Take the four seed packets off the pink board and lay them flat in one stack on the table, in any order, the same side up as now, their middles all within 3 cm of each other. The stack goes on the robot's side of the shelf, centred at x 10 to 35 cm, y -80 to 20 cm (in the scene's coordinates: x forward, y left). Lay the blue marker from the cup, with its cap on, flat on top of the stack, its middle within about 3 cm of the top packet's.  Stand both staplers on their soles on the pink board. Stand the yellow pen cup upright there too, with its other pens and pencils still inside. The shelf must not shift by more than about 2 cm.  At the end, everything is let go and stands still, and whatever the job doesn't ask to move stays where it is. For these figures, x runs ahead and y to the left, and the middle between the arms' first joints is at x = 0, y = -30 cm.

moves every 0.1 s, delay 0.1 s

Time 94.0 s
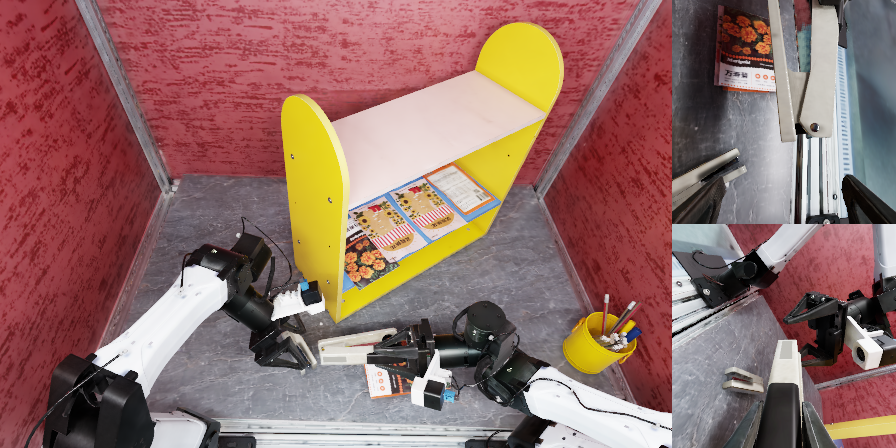C550 R519671319401513499488414550025 L485680322568570478509462408080

R509474506484503501490 L499509503499487505500
R510476507482504500490 L501510504500486505500
R513469509480506501490 L501511504500484505500
R510473507484505502490 L500508505500487504500
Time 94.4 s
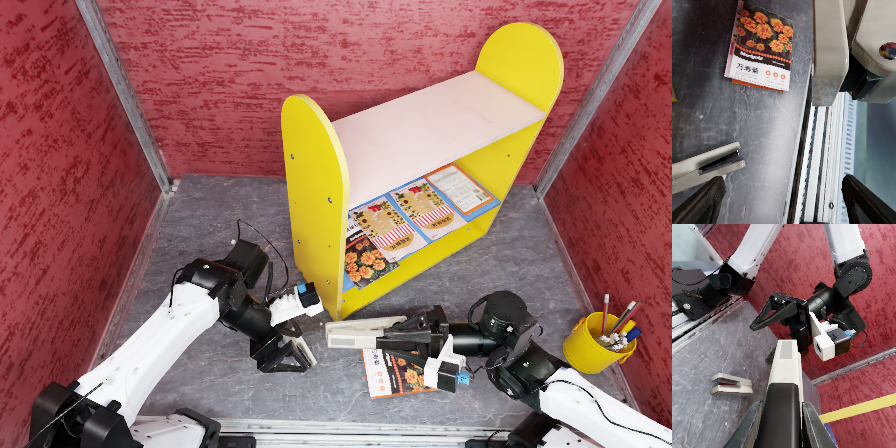C550 R523660321400508503495419559025 L485682321567573486522462410080

R509473507484504502490 L500508507500486504500
R510475509482505502490 L501510508501485505500
R512468512481506502490 L501511506501483505500
R510472509485505502490 L501508507502486504500
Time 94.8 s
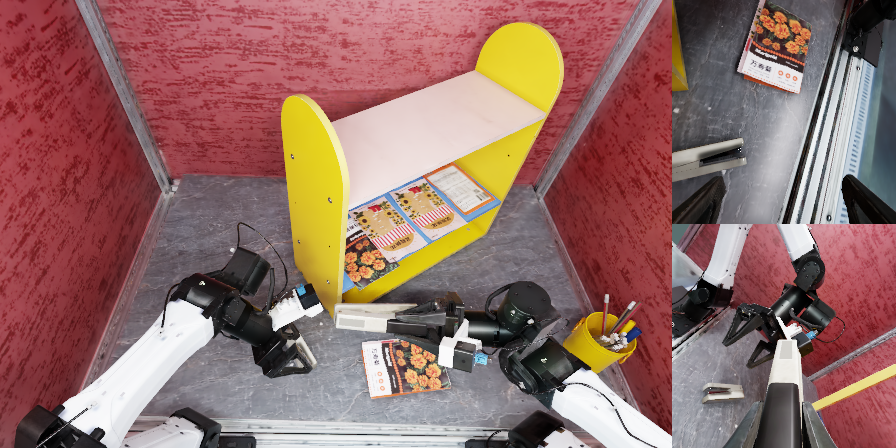C550 R526649324400504507502426567025 L485684321566575494534464413080

R509471508485505502490 L500507509502484504500
R510472509482506503490 L500509510502483505500
R513467513481507503490 L500510509502482505500
R510474511484506503490 L500508510502485504500
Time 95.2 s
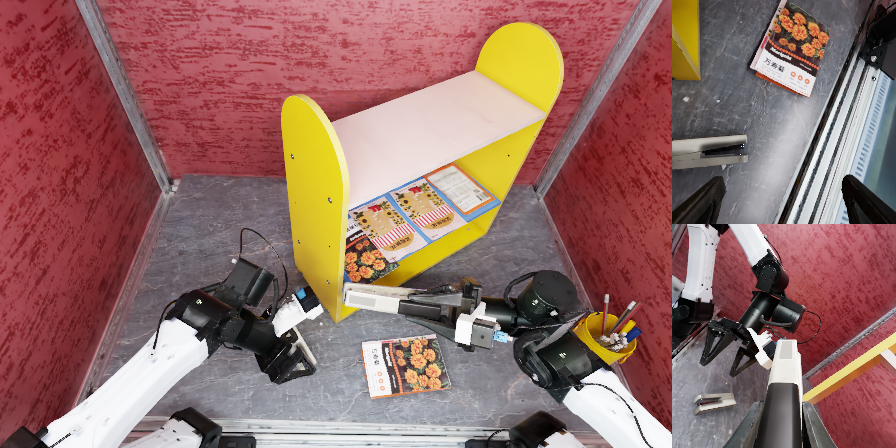C550 R530638326401499512510432573025 L486685321563577504547466418080

R510473511484506503490 L500508512502484504500
R510473511482506503490 L500508512503483504500
R513466514481507504490 L500509510503482505500
R510473513484507503490 L499506511504484504500
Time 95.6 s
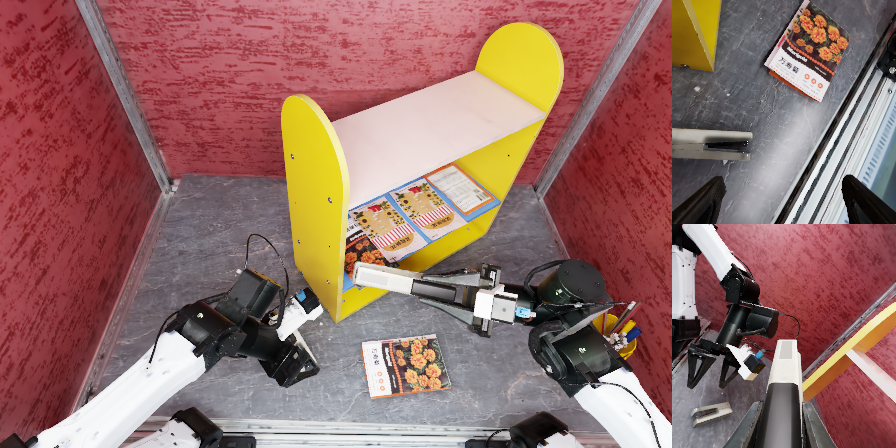C550 R533626327402495517517440578025 L486687321559580512558469425080

R509475514483507503490 L499506513504483504500
R509477517480507503490 L499507513504482504500
R512470521479509504490 L500508512504480504500
R510479518483508503490 L499506512504484503500
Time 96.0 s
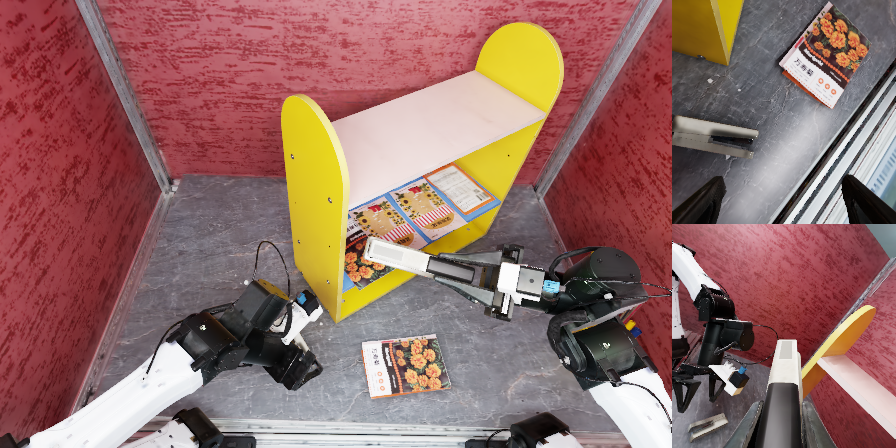C550 R537614329403492523524448582025 L487689321553582520568472432080

R509481521482508503490 L499505514505482503496
R510483527479510504490 L499506514505480503500
R511478529480511504490 L499506513505479504500
R512477535480513504490 L499507513505477504500
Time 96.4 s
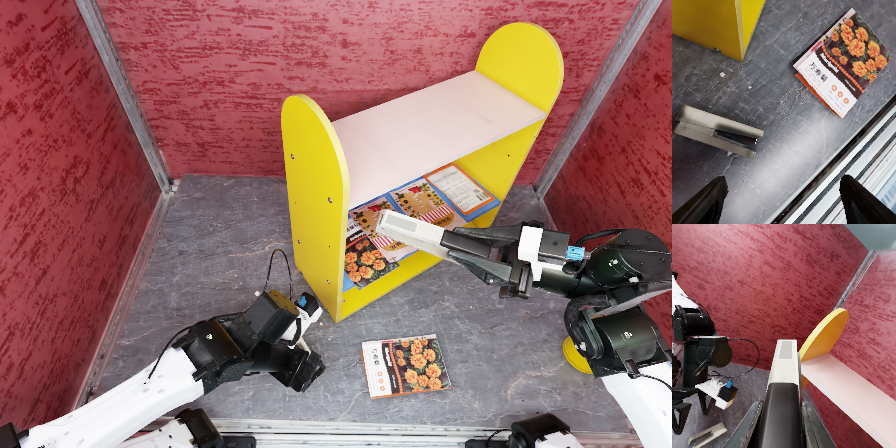C550 R540605332405490529530457585025 L487691322547583528577476441077

R512481542478515504490 L498507515506475505500
R511488542479515503490 L497508515506477505500
R511492547479516503490 L496508515506476505500
R511496551480517502490 L496507515506475504500
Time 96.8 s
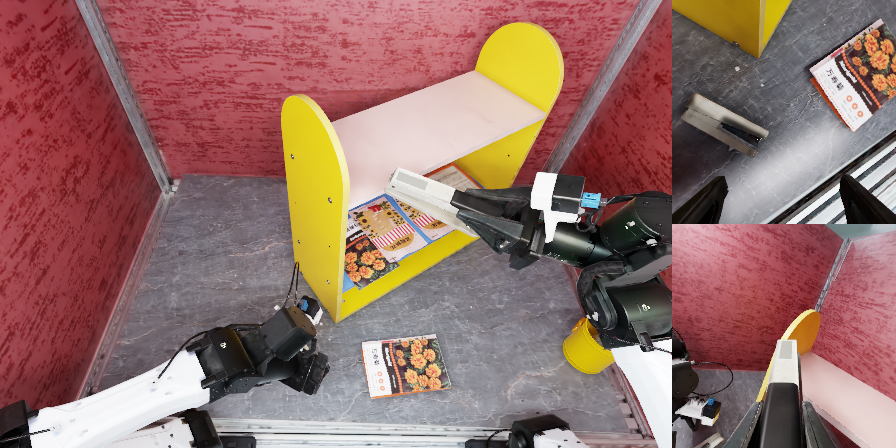C550 R542596341408492538539469587025 L488693323537585538588481455077

R511498550481517502490 L497506514506477504500
R510503553482518501490 L497505514507477504500
R510507554482518500490 L497502515507477504500
R510507556483519499490 L498501514508477504500
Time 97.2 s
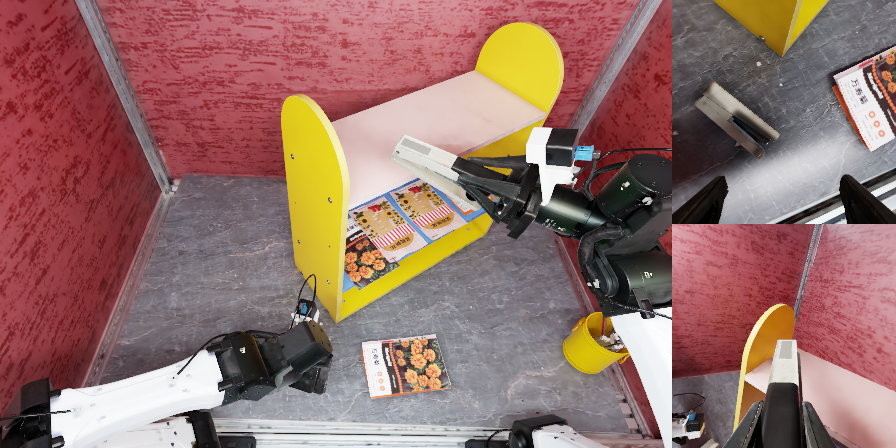C550 R543593353413496550550480585025 L487697323525586545595487471077

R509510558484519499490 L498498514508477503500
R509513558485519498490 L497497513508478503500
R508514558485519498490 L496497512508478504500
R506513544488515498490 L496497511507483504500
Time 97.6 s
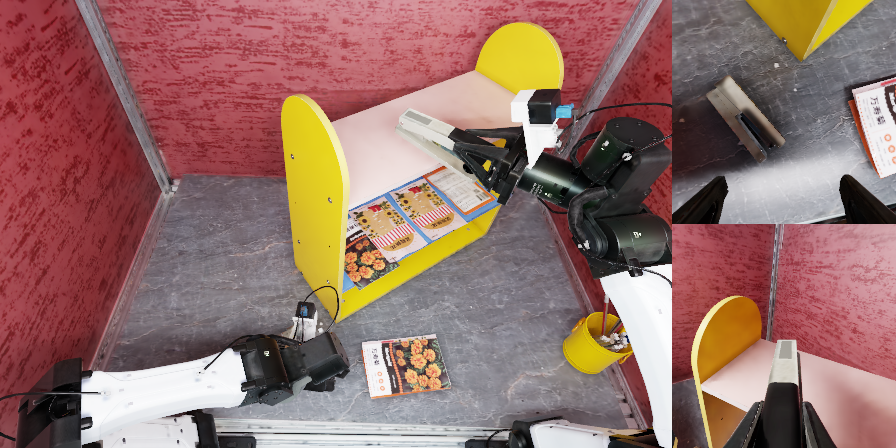C550 R545593370422503563562488578025 L488699324514585550599490489077

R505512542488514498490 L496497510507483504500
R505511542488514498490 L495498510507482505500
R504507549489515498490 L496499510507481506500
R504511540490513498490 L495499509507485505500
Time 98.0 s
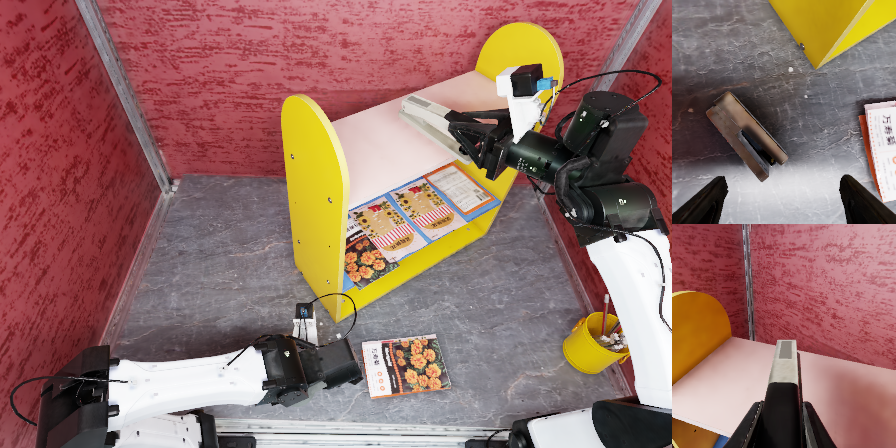C550 R546593382430508571570493571025 L489700325504585553600494503077

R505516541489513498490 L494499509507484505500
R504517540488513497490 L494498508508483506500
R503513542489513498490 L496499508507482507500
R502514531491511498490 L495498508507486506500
